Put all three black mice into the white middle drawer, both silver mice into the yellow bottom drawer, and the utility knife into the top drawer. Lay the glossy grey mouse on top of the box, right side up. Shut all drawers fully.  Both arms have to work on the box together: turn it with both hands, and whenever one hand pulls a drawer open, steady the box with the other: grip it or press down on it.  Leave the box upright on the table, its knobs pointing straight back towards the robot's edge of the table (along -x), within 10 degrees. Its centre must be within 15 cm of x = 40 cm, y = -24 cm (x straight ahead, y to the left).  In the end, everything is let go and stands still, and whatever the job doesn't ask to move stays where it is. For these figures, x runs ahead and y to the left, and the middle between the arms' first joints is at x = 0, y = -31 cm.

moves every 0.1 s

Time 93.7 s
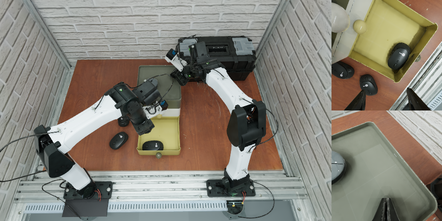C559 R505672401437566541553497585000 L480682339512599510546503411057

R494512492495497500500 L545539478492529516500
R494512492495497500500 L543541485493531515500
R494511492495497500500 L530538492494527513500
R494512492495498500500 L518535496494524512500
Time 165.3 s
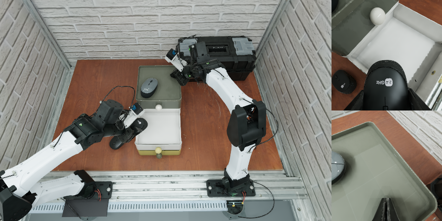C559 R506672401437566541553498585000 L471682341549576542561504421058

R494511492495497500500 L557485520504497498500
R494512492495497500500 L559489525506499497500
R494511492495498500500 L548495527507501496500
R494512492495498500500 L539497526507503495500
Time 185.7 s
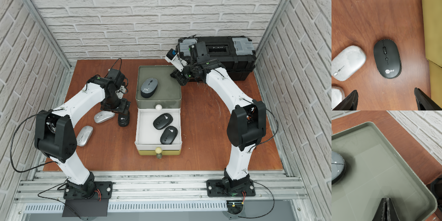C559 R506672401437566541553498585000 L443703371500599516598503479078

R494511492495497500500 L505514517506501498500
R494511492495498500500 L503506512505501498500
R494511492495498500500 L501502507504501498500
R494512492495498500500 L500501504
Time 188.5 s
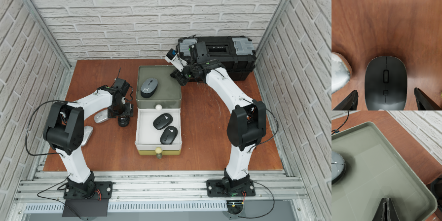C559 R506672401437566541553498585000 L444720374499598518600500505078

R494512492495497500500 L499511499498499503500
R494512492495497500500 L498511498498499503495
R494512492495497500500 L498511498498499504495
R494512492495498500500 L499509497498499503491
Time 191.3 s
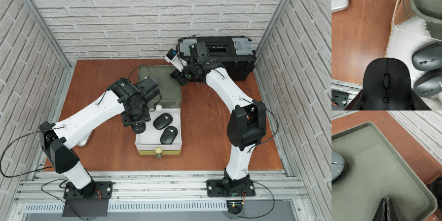C559 R506672401437566541553498585000 L472680344495599516596501526058

R494511492495498500500 L536507480499481503500
R494512492495498500500 L527509487499481502500
R494512492495497500500 L511502494500485501500
R494512492495497500500 L500495499501489501500
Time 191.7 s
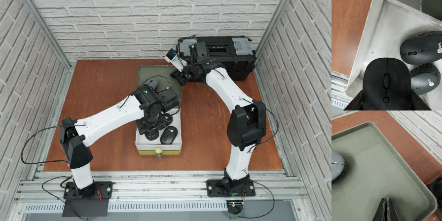C559 R506672401437566541553498585000 L483685339491599513592503539058

R494512492495497500500 L496492499501494500500
R494512492495498500500 L495492499501497501500
R494512492495498500500 L495493499
R494512492495498500500 L495493499
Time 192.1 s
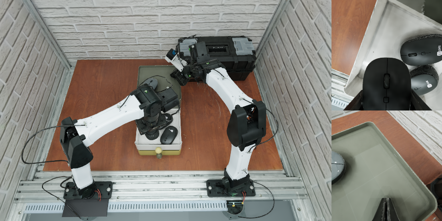C559 R506672401437566541553498585000 L483684339491599513590503543058

R494512492495497500500 L495494499
R494512492495497500500 L496495499
R494511492495497500500 L497497499
R494511492495498500500 L499497499
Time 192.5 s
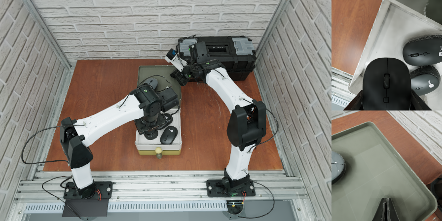C559 R506672401437566541553498585000 L482684339489599513590504543058

R494512492495498500500 L500498500
R494512492495498500500 L500498500
R494512492495497500500 L500498500
R494512492495497500500 L501498500
R494511492495497500500 L501498500
R494512492495498500500 L501498500
R494512492495498500500
R494512492495498500500
R494511492495497500500 L499508500
R494512492495497500500 L499517500
R494512492495497500500 L498530499
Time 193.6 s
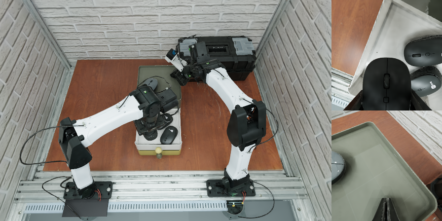C559 R506672401437566541553498585000 L481686339489598513590505543058

R494512492495498500500 L499538500
R494512492495498500500 L502537502
R494512492495498500500 L505533504502501497500
R494512492495497500500 L506526505502501496500
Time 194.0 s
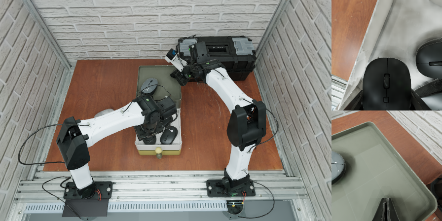C559 R506672401437566541553498585000 L479696338487598512590507543058

R494512492495497500500 L505523504502501497500
R494512492495497500500 L504518503502500497500
R494511492495498500500 L503515503
R494512492495498500500 L502511502
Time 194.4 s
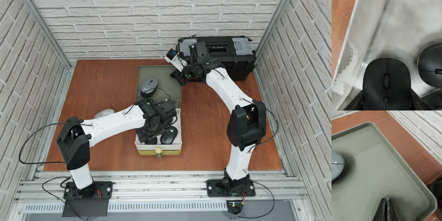C559 R506672401437566541553498585000 L480701338489598513590505543058

R494512492495498500500 L502507502
R494512492495497500500 L501505501
R494511492495497500500 L499505500
R494511492495497500500 L499505500
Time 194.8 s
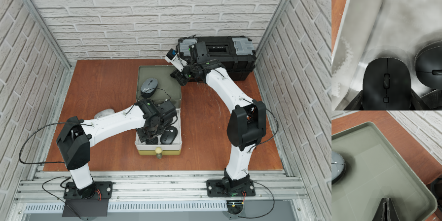C559 R506672401437566541553498585000 L481702339490599514590503543058

R494512492495498500500 L498505499
R494512492495498500500 L498504500
R494512492495498500500 L499502500
R494511492495497500500
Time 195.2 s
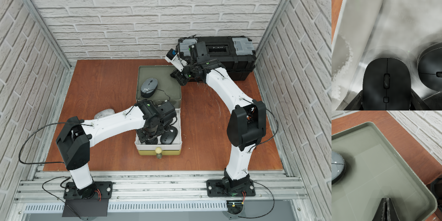C559 R506672401437566541553498585000 L481703338490599514590503543058

R494512492495497500500
R494512492495497500500
R494512492495498500500
R494511492495498500500
R494512492495498500500 L500500500500500500514
R494511492495497500500 L500500500500500500511
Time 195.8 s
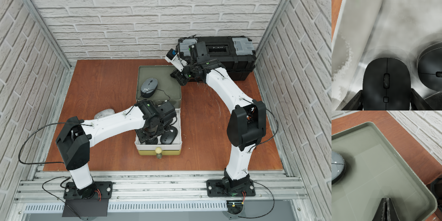C559 R506672401437566541553498585000 L481703339490599514590503543066

R494512492495497500500 L500500500500500500507
R494512492495497500500
R494511492495498500500
R494512492495498500500
R494512492495498500500 L499489500
R494512492495497500500 L499477501
R494512492495497500500 L498456501
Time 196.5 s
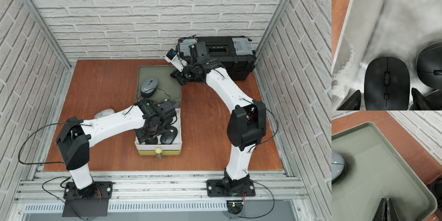C559 R506672401437566541553498585000 L481700339490599514590503543070

R494512492495497500500 L499438501
R494512492495498500500 L498437493505505502495
R494512492495498500500 L496445484510510506495
R494512492495498500500 L500467465516516510491
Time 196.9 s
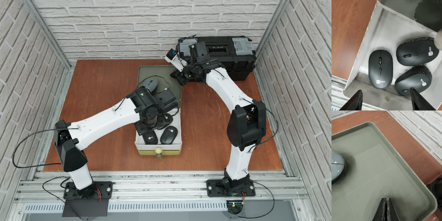C559 R506672401437566541553498585000 L483681338494597524592497538064

R494512492495497500500 L509480452521519510493
R494512492495497500500 L514501449525520508495
R494512492495497500500 L515518453528518507500
R494512492495498500500 L514534471531516504500
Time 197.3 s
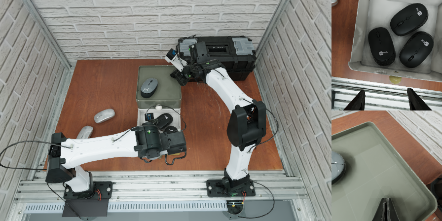C559 R506672401437566541553498585000 L487683318493588546599502510058

R494511492495498500500 L518541485532516501500
R494512492495498500500 L515539506524509497500
R494512492495497500500 L517531519516504493500
R494512492495497500500 L517518531512500491500
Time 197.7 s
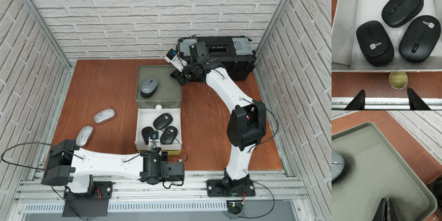C559 R506672401437566541553498585000 L487697317496577564600505500058

R494511492495497500500 L515511535511500493500
R494511492495498500500 L513503545518501495500
R494512492495498500500 L512498553525502497500
R494512492495498500500 L510495563532502498500
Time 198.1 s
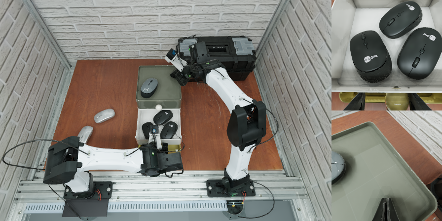C559 R506672401437566541553498585000 L488701330498567574600501501058

R494512492495497500500 L511491569536501498500
R494512492495497500500 L512489560532501498500
R494511492495497500500 L512487549527501498500
R494512492495498500500 L512487540523500499500
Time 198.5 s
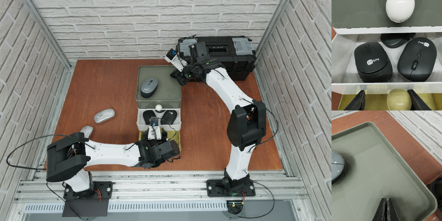C559 R506672401437566541553498585000 L487701347500546589600501499058

R494512492495498500500 L511489537521500499500
R494512492495498500500 L511491540515500499500
R494512492495497500500 L510493543510500498500
R494512492495497500500 L510494538507500498500
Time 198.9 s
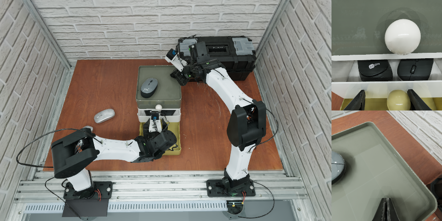C559 R506672401437566541553498585000 L487700357499535594600503500058

R494512492495497500500 L511496529504501497500
R494512492495498500500 L511496523503501498500
R494512492495498500500 L511496521502501497500
R494512492495498500500 L511497516502501497500
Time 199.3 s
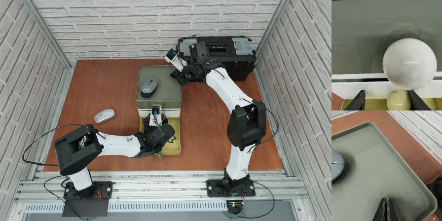C559 R506672401437566541553498585000 L488699364499533594600504500058

R494512492495497500500 L511497512502501496500
R494512492495497500500 L511497508502501496500
R494512492495497500500 L511497507502501496500
R494511492495498500500 L511498507502500496500
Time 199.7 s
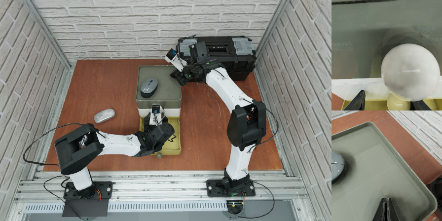C559 R506672401437566541553498585000 L488699365499533594600505500058

R494511492495498500500 L511498507502500495500
R494512492495498500500 L510497507502500495500
R494512492495497500500 L507496506502500496500
R493512491494497500500 L505495505502500496500
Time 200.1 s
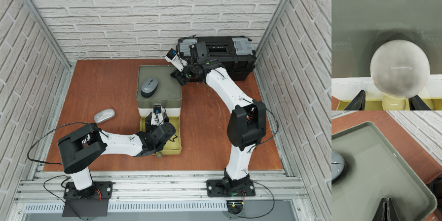C559 R506672402438566542554497584000 L489700365499533595600504499058

R493511491494497501500 L504495504501500496500
R493512491494497501500 L504495504501500496500
R493512491494497501500 L504495504501500496500
R493512491494497500500 L504495504501500496500
R492511491494497500500 L503496504501500496500
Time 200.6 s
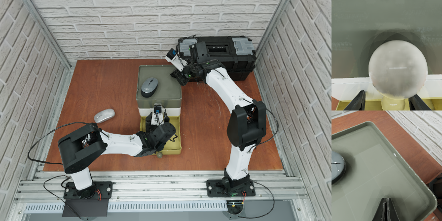C559 R506672402438566542554497584000 L490700366500533595600504499058

R493512491494497501500 L502496504501500497500
R493512491494497501500 L502496503501499497500
R493512491494497501500 L501496503
R492511490494496501500 L501496503
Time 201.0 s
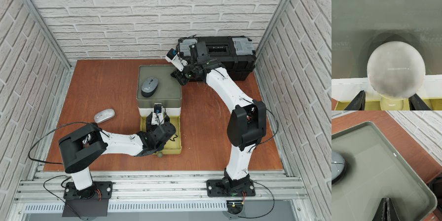C559 R506672402438566542554497584000 L490700366500532595600503499058

R492511490494496501500 L500496503
R492512490494496501500 L500496502
R492512490494496501500 L500496502
R492512490494497501500 L500496502
R492511490494497501500 L500496502
R492512490494497501500 L500496502
R492512490494496501500 L500496502
R492512490494497501500 L500496502
R492512490494497501500 L500494491500500499500
R492512490494496501500 L500492481499501499500
R493512491494497501500 L494488470494506502518
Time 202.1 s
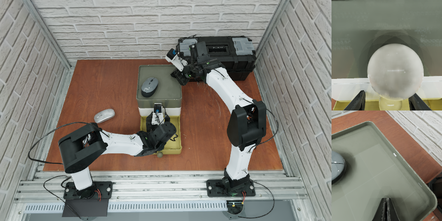C559 R506672402438566542554497584000 L491699366501532595600501499058

R492512490494497501500 L486484461490511507518
R491512490494496501500 L468483461483518513510
R492512490494496501500 L452493465477523519500
R493512491494497501500 L436506475473527525500
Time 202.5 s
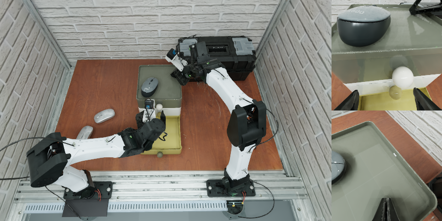C559 R506672402438566542554497584000 L483684360513539591599497487075

R492512490494497501500 L429516481471529528500
R492512490494496501500 L428527484470532529500
R492512490494496501500 L433536483469534528500
R492512490494496501500 L439542484468536526500
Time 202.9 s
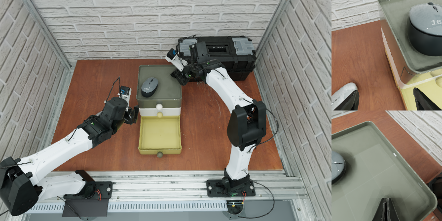C559 R506672402438566542554497584000 L456681366517559579596509472075

R491512490494496501500 L447539485469537521500
R492512490494497501500 L454535489470538517500
R492511490494497501500 L459536492471538514500
R492512490494497501500 L463543494470538512500
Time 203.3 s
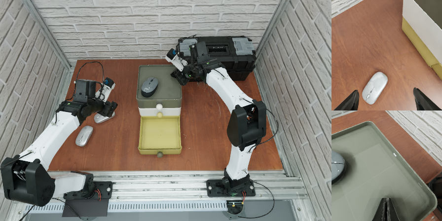C559 R506672402438566542554497584000 L432686374519578560586516452075

R492512490494497501500 L466545494470538510500
R492512491494497501500 L472546494469538509500
R493512491494497501500 L477546494469538509500
R493512491494497501500 L490543485472533507500
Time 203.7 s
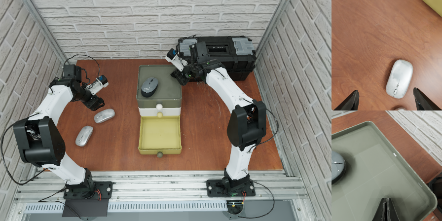C559 R506672402438566542554497584000 L416698384520591535569513429075

R492512490494497501500 L500539476475527504500
R492512490494496501500 L509526467480520501500
R492512490494496501500 L512515468485513499500
R492512490494497501500 L512508470487509499500
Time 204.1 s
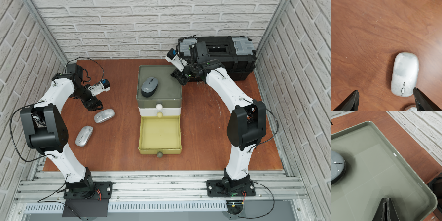C559 R506672402438566542554497584000 L414704385520595524556508418075

R492511490494496501500 L512507472489506498500
R492512490494496501500 L512507473489505498500
R492512490494497501500 L512508472489504498500
R492512490494497501500 L511508474489504498500
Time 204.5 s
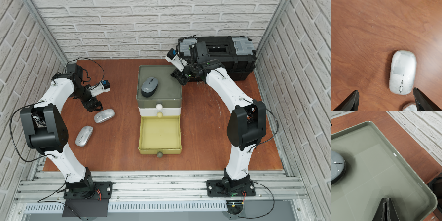C559 R506672402438566542554497584000 L414704384520595522555507417075

R492512490494496501500 L509507477490502498500
R492512491494497501500 L508505482492502498500
R492512490494497501500 L506503488495501498500
R492512490494496501500 L503501494
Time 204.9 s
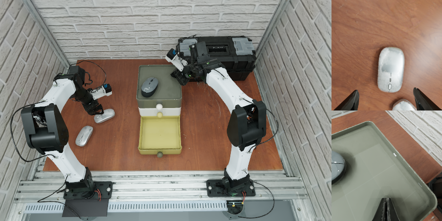C559 R506672402438566542554497584000 L416706378522597513553499415075

R493512491494497501500 L502500498
R492512491494497501500 L501498501
R492512490494496501500 L501499502
R492512490494496501500 L500499502
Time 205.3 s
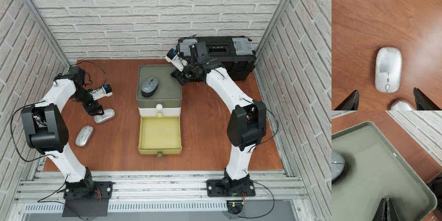C559 R506672402438566542554497584000 L417706377523597512553498415075

R492512490494496501500 L500499502
R492512490494496501500 L499499502
R492512490494497501500 L499499502
R491512490494497501500
R492512490494496501500
R492512491494497501500
R492512490494497501500 L501510501501502500500
R492511490494496501500 L503521501501504500500
R493512491494497501500 L504532499501505500500
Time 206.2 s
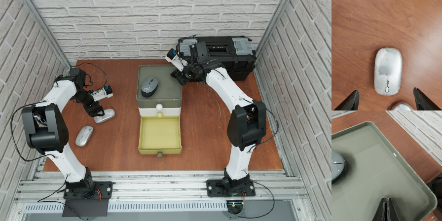C559 R506672402438566542554497584000 L417708377523596512552499414075

R493512491494497501500 L504538501501505500500
R492512490494496501500 L503537503501504500500
R492512490494496501500 L502534506501503500500
R491512490494496501500 L501526506
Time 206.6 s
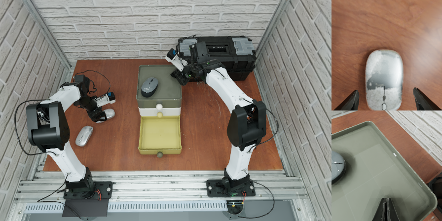C559 R506672402438566542554497584000 L418719376524597511548498413075

R491511490494496501500 L501520506
R492512490494496501500 L501514504
R492512490494497501500 L501510502
R492511490494497501500 L501508501
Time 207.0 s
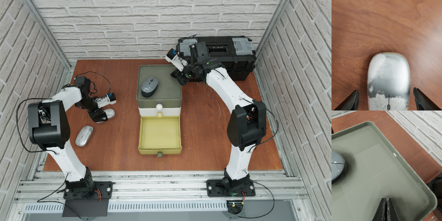C559 R506672402438566542554497584000 L417721378524596513548500412075

R492512490494497501500 L501508499
R492512491494497501500 L501508498498500500495
R492512491494497501500 L501508498498500500495
R492512490494497501500 L501507498498500500491
